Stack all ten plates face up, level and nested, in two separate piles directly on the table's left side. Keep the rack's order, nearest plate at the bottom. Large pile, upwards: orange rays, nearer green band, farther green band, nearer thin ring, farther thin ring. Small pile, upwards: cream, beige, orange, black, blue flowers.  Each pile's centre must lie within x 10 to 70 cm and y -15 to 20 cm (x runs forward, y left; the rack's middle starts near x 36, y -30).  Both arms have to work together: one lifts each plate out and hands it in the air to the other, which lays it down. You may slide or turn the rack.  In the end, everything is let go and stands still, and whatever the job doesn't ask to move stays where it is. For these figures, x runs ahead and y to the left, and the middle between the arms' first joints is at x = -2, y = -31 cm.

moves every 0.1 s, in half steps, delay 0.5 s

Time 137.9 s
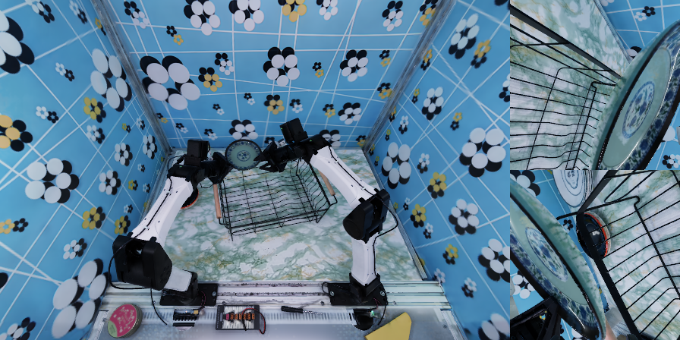C551 R501655383425563520554576464037 L475659383553559561545420539004

R540496463497492497500 L330534466482434497498
R519502476497494497500 L346554464481438494498
R509508480497494497500 L364570466483444495498
R503506484497494497500 L397606467485454496498
R502504486 L419622476492460499498
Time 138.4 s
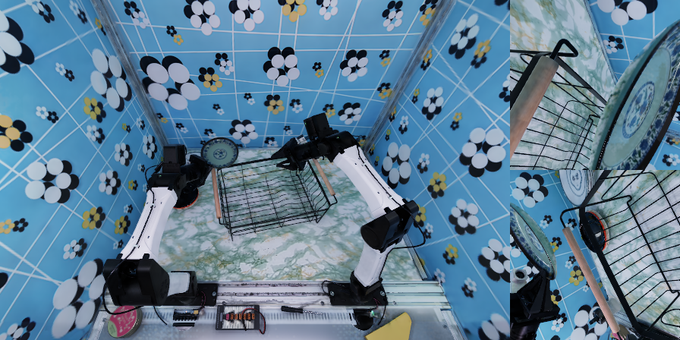C551 R519645376424562522553577465037 L444657379529558576525419553004

R501502487 L435636483497464501498
R500500489 L440634492504466502498
R501498492 L442618499508468506498
R501498494 L441602505512470507498
R499494497 L450572511512476507498
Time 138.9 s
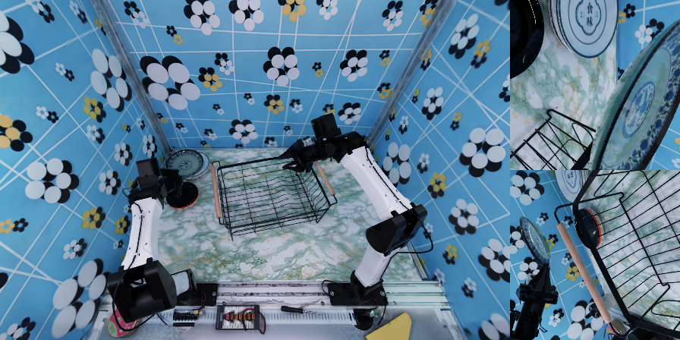C551 R520646374425562521554577465037 L422672374508566575504425566004

R498494499 L459548511510480507498
R498494499 L468516513510486507498
R497494501 L476504509508490506498
R497496501 L482506501505492504498
R497496501 L485514494499494502498
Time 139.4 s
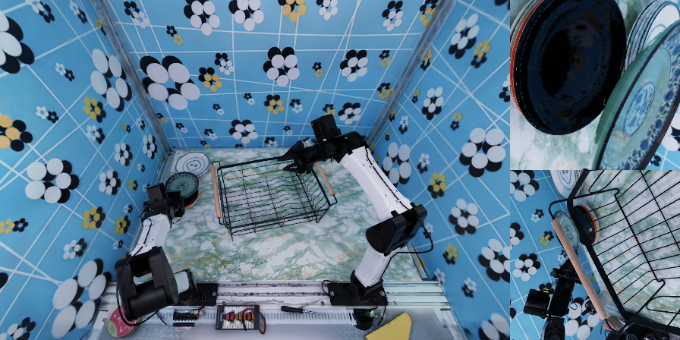C551 R521647373425564519555576465037 L416700370496568573492427568004

L487518490496494500498
L489518489496494500498
L493518491496494500498
L496514494
L496506498
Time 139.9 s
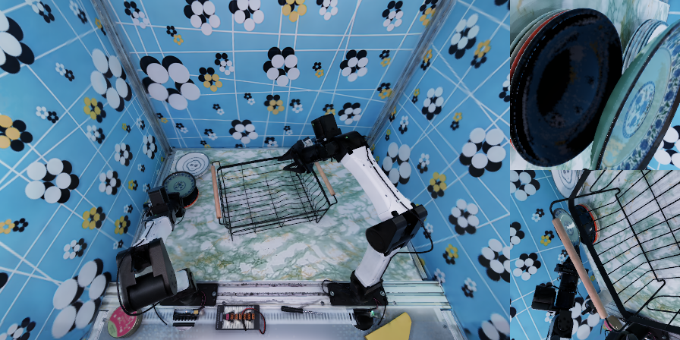C551 R521646373425563519555576465037 L413700373492563577492422562004

hold
hold
hold
hold
L500506500499504497498
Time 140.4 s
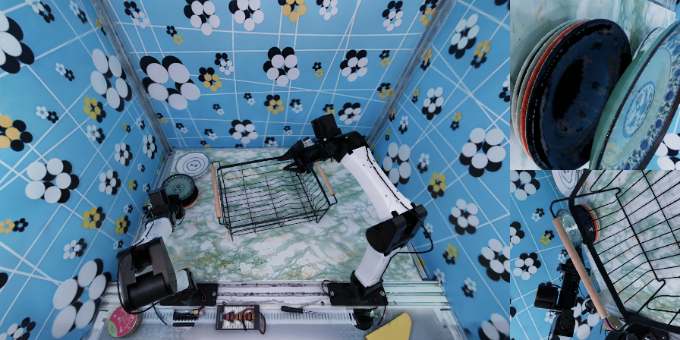C551 R520646373425563519555576465037 L412703371490565576490424564004

L500514500496508494498
L503534499494514489498
L509546499491522485498
L514542504495524487498
L515534504498522490498
L516514509502518494498
L514506508503514497498
L512504503502510496498
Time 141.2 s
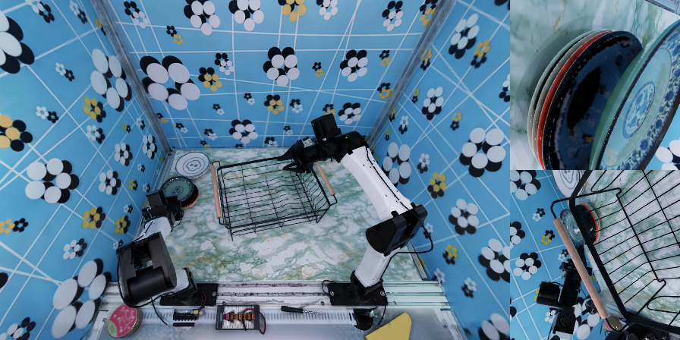C551 R520646373425563519555576466037 L410708370493568573487427567003

L510502502502508496498
L509502499502508496514
L509502499501508498511
L511502500501506498508
L511508494497504497500
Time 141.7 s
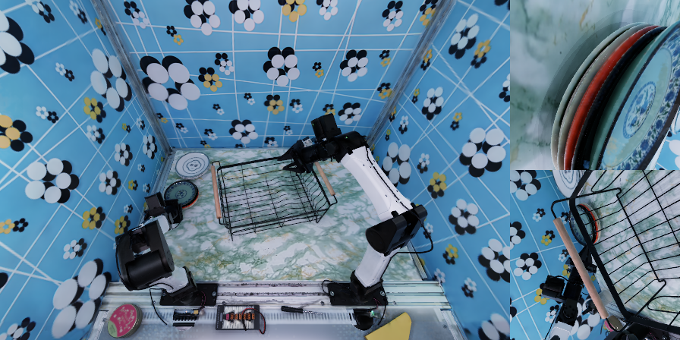C551 R520646373425563519555576466037 L410713371500569572489428569003

L509508493495504496500
L507508494
L505510493493502497500
L502508494488500497500
L502506494479498498500
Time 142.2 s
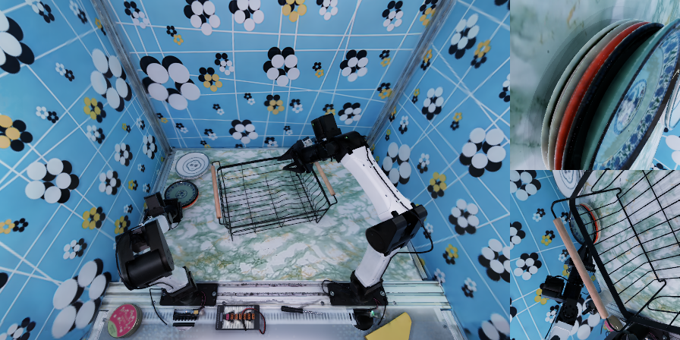C551 R520646373425563519555576466037 L411712372502568574490427567014

L502504494471498496500
L500496485471498496500
L501488477473498497500
L502466464483498499531
L502446455492498503531
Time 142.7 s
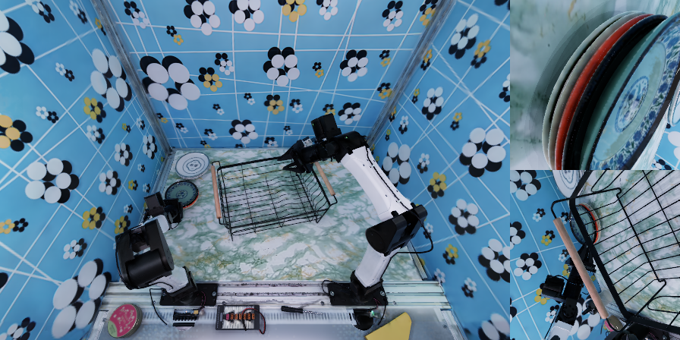C551 R520646373425563519555576466037 L411712371504571571490430571014

L503418453502498505516
L498400454508498506500
L499416462507498503500
L501432472506498502500
L505464483
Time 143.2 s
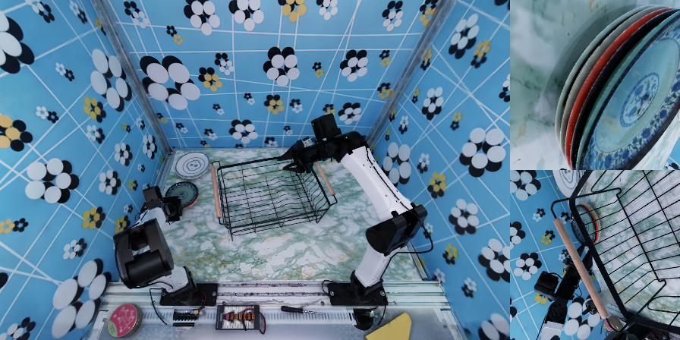C551 R520646373425563519555576466037 L413709368508578562489438578045

L505482489
L500486496
L498482499
L496480500
L495480502
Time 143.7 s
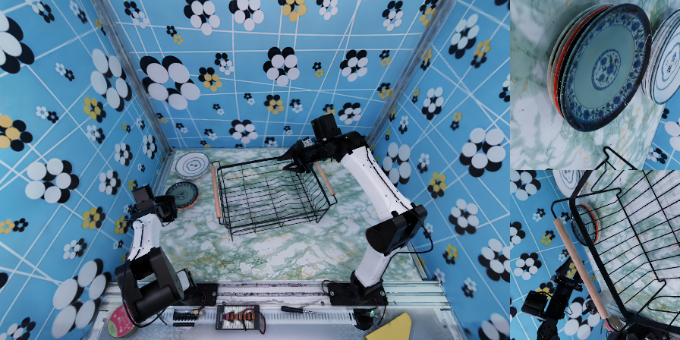C551 R520646373425563519555576466037 L412695362504574567490434574045

L495480502
L497486503
L499494502
hold
hold
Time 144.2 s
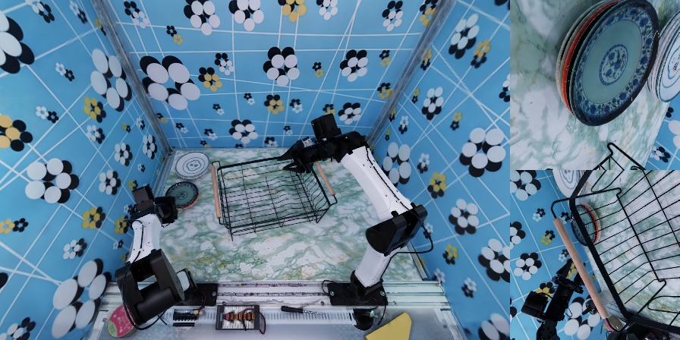C551 R520646373425563519555576466037 L413695361505575566489435575045

hold
hold
hold
hold
hold
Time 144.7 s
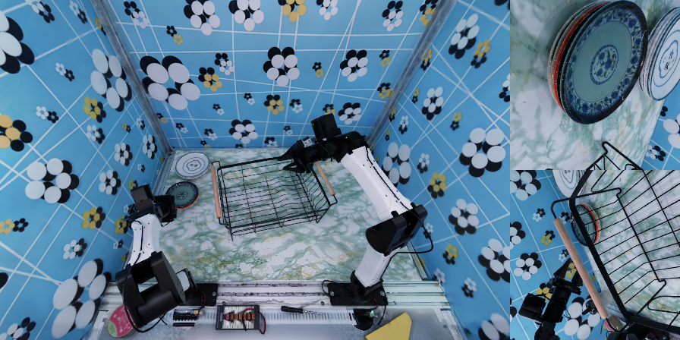C551 R520646373425563519555576466037 L413693361504574567490434574045

hold
hold
hold
hold
hold
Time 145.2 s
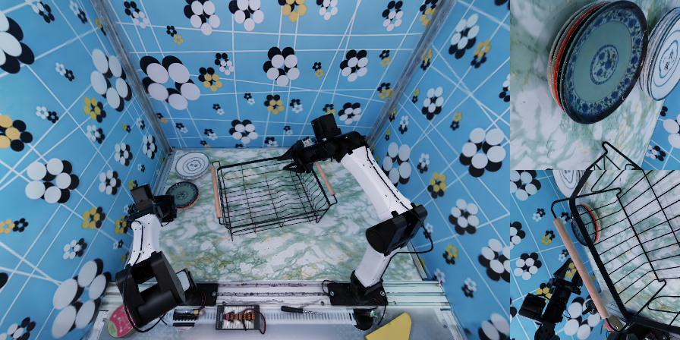C551 R520646373425563519555576466037 L413693361504574567490434574045

hold
hold
hold
hold
hold
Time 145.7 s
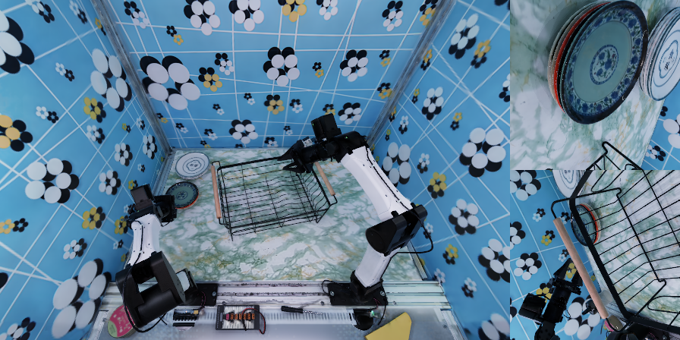C551 R520646373425563519555576466037 L413693361504574567490434574045

done
